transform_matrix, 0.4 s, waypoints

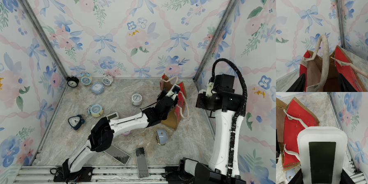R 260 -381 324, 53 -16 -83, -28 -96 0, 52. L 388 -244 263, 92 -38 -8, -39 -88 -27, 54. Camera -115 -43 877, 63 -1 -78, -1 -100 1
right matrix: 0.801 -0.278 0.531 0.260 -0.230 -0.961 -0.156 -0.381 0.553 0.003 -0.833 0.324; gripper: 0.052
left matrix: -0.030 -0.387 0.922 0.388 -0.284 -0.881 -0.379 -0.244 0.958 -0.273 -0.083 0.263; gripper: 0.054

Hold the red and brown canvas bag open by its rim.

right matrix: 0.794 -0.275 0.542 0.261 -0.227 -0.961 -0.156 -0.382 0.564 0.001 -0.826 0.328; gripper: 0.037
left matrix: -0.084 -0.398 0.913 0.380 -0.225 -0.885 -0.407 -0.251 0.971 -0.240 -0.015 0.286
